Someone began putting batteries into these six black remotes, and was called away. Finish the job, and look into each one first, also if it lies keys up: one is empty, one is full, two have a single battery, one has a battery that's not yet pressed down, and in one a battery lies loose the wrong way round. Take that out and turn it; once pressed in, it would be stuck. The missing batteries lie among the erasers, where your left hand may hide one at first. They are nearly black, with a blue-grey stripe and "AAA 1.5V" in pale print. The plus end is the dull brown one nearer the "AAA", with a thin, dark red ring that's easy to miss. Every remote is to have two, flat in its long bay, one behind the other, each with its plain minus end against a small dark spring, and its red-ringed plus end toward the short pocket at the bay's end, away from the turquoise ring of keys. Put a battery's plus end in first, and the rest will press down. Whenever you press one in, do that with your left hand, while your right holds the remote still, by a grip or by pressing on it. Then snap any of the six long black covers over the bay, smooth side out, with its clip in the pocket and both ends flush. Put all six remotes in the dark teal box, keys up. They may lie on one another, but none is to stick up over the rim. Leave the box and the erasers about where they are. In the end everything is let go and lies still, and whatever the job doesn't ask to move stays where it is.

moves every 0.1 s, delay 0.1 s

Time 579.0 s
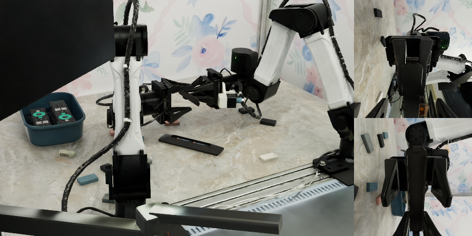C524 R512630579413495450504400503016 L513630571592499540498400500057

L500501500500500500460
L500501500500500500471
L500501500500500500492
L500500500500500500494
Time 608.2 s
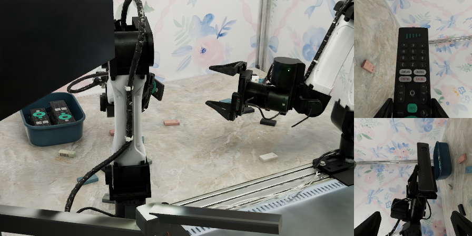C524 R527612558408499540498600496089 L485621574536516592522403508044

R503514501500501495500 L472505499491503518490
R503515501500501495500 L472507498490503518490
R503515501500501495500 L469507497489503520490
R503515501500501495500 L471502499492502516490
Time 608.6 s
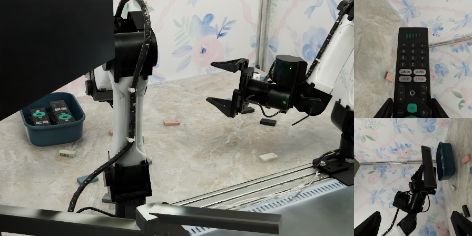C524 R527612558409498541497600496089 L473623575532533589542411518044

R502513501500501495500 L466501501492501518490
R500510500500500496500 L465508500490502519490
R500507499 L471509500490501515490
R500504499 L466507500490501517490
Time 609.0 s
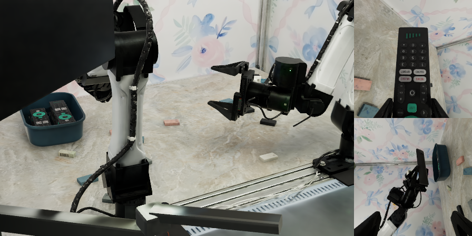C524 R528614558409501541500600496089 L463622576526541587555419521044

R500502499 L462507500490500520490
L466505500491500516490
L461506500491499518490
L459507500489499520490
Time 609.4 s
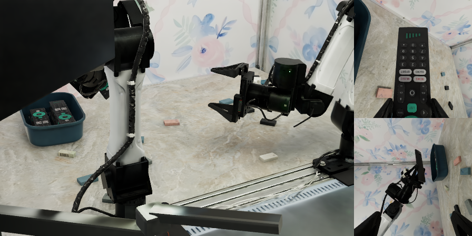C524 R528615558409503541501600496089 L454623577520551584568431526044

L465506500491499516490
L461505499491499518490
L458506498490499520490
L464505499491499516490
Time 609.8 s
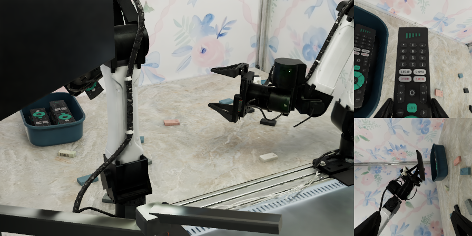C524 R528615558409503541501600496089 L442625579510560579580447530044

L460506499490498518490
L458508498489498520490
L464506498491498516490
L459508498491498518490
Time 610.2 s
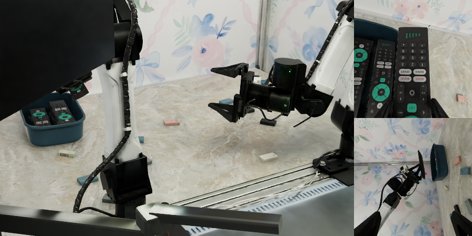C524 R528615558409503541501600496089 L433627580500566575587462533044

L456510497490498520490
L463507498492498517490
L462509498491498517490
L464509498492498517490
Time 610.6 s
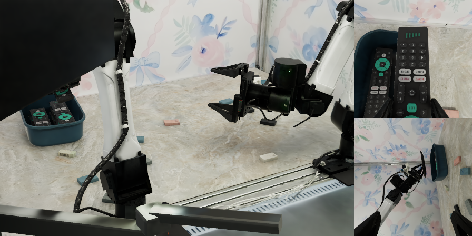C524 R528615558409503541501600496089 L423631581489570570591479535044

L463508500492498517490
L470505498494497513490
L475504498497497510490
L478503499499497507490
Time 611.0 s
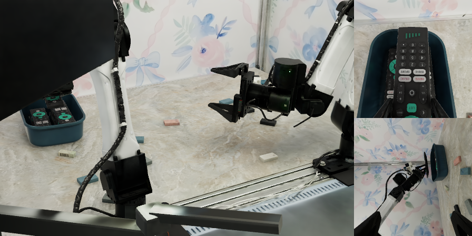C524 R528615558409503541501600496089 L417635581481574565593493535044

L479504500500498506490
L481507499500497504490
L483507498499497504490
L484506498499497503490
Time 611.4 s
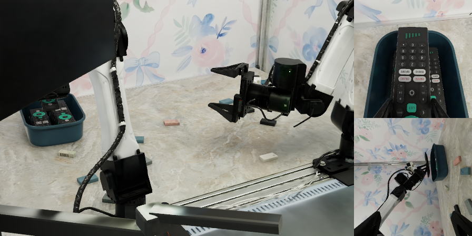C524 R528615558409503541501600496089 L414637582478573565594497535044

L485507497499498503490
L485509496499498502490
L486507496499497502490
L489505496499497502490
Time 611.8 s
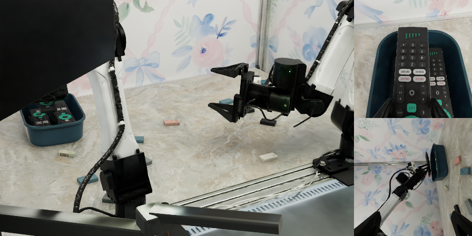C524 R528615558409503541501600496089 L412639582476572565594499535044

L491504496
L492503495
L492504495
L493504494
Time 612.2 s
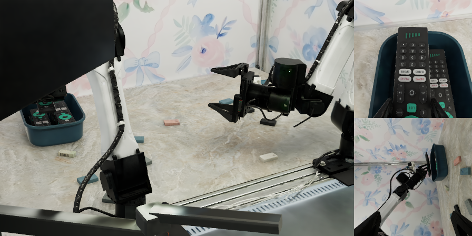C524 R528615558409503541501600496089 L411639582475572565593500536044

L493504495
L495503496
L497502497
hold
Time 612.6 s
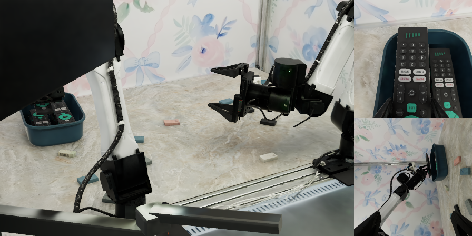C524 R528615558409503541501600496089 L409640581474572564593501537044

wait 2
L501511499498501498490
L500521499496502497490
L501528498495502496490
L502528498495502496490
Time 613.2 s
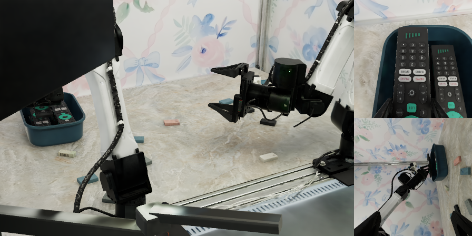C524 R528615558409503541501600496089 L409644581474574562593501537044

L503518500497501497490
L503510501498501498490
L503505501
L503502502
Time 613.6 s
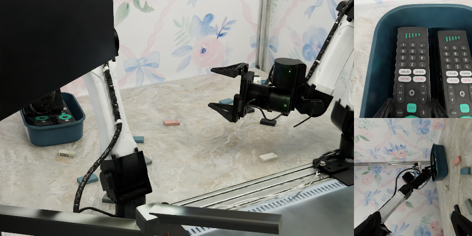C524 R528615558409503541501600496089 L409650580476578558593500537044

L503500502
L503500502
L503500502500501499514
L503500502500501499507
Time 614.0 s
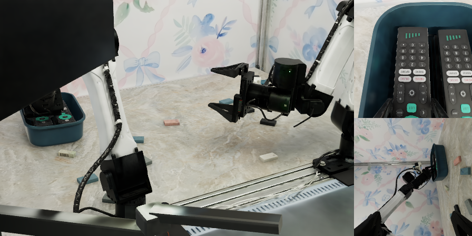C524 R528615558409503541501600496089 L409650580477578558593500537044

L503500502
L503500502
L502500501
hold
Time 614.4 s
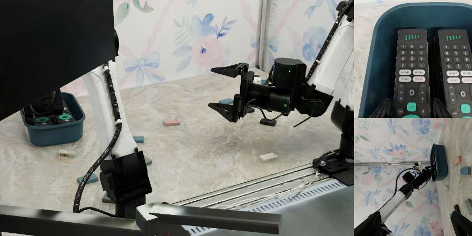C524 R528615558409503541501600496089 L409650580477578558593500537050

hold
L501493501502501500500
L500487501503501501500
L500485501503500501500
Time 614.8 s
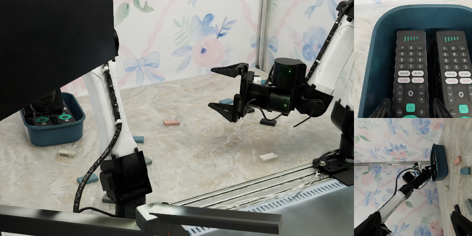C524 R528615558409503541501600496089 L409650580478577559593499536050

L500482501503500502500
L499470501503500503500
L499457500504500503500
L499442501509500507500
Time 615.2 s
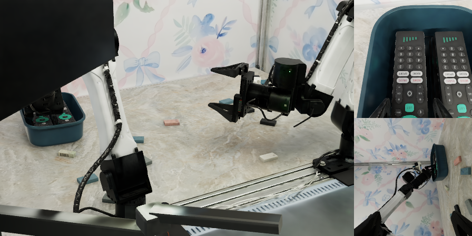C524 R528615558409502541501600496089 L409648581478577559593499536050

L499433500513500510500
L500441499512500509537
L501455497510500507537
L502477497505500504520
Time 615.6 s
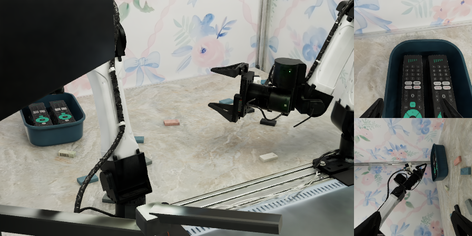C524 R528615558409502541501600496089 L408632582472569567593503536077

L503489496503500502500
L502493496
L502493496
L502491497
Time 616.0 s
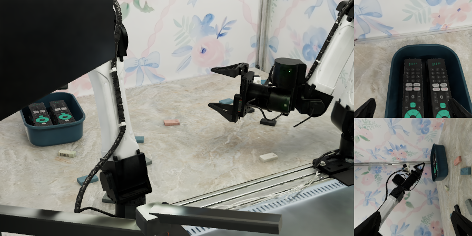C524 R528615558409502541501600496089 L408630582472567568593503536087

L502491497
L501491497
L500491499
L499494500
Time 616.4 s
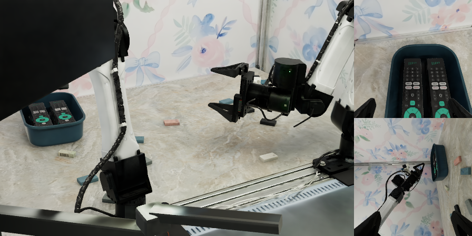C524 R528615558409502541501600496089 L409629581471566569593503536087

hold
hold
L500502499
L500502499
